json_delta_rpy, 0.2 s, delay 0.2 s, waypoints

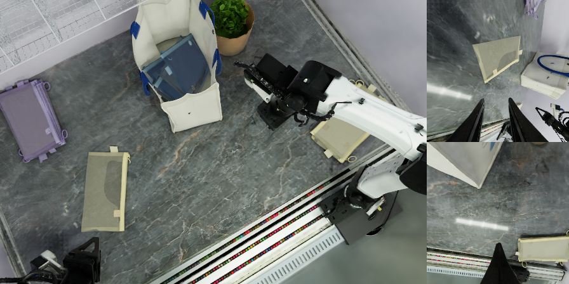R 287 -187 168, 18 3 -98, 17 -98 0, 0. L 223 350 107, 53 -45 -72, 56 -45 70, 39. Camera 102 87 1010, 22 -13 -97, -51 -86 0

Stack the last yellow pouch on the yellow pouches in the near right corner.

{"right": {"position": {"x": -26.5, "y": 84.2, "z": -9.7}, "rotation": {"roll": 5.2, "pitch": -14.1, "yaw": 7.2}}, "left": {"position": {"x": 17.6, "y": 13.4, "z": -14.8}, "rotation": {"roll": -6.6, "pitch": -13.4, "yaw": 6.2}, "grip": 0.40}}
